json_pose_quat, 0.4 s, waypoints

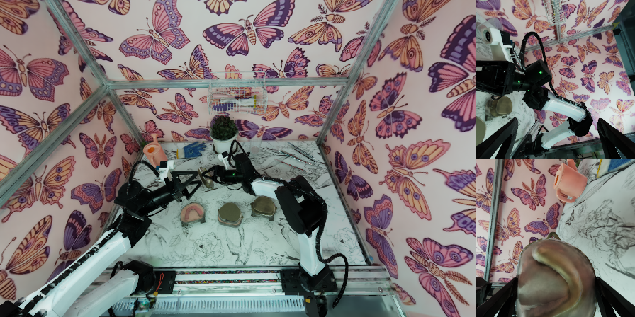R 381 87 151, 15 96 -23, 32 -27 -91, 89. L 268 97 306, 50 -86 5, -22 -8 97, 95. Camera -49 -48 798, 64 0 -77, -1 -100 -1
{"right": {"position": [0.381, 0.087, 0.151], "rotation": [0.599, -0.780, -0.084, -0.162], "gripper": 0.089}, "left": {"position": [0.268, 0.097, 0.306], "rotation": [0.671, 0.683, 0.101, 0.270], "gripper": 0.095}}

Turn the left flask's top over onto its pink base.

{"right": {"position": [0.379, 0.081, 0.195], "rotation": [0.644, -0.738, -0.067, -0.188], "gripper": 0.060}, "left": {"position": [0.276, 0.101, 0.298], "rotation": [0.677, 0.678, 0.089, 0.273]}}
